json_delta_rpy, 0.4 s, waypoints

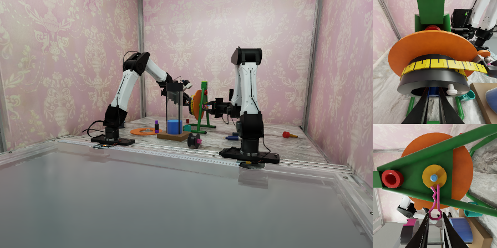R 319 -46 148, 30 95 -1, -4 0 -100, 23. L 396 53 153, -7 -93 -36, -100 8 -2, 16. Camera -796 -343 273, 92 33 -19, 34 -94 0

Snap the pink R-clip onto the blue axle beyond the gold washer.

{"right": {"position": {"x": 8.5, "y": -2.6, "z": 2.0}, "rotation": {"roll": 0.0, "pitch": 0.0, "yaw": -0.5}, "grip": 0.00}, "left": {"rotation": {"roll": 0.1, "pitch": 0.4, "yaw": 0.4}, "grip": 0.00}}
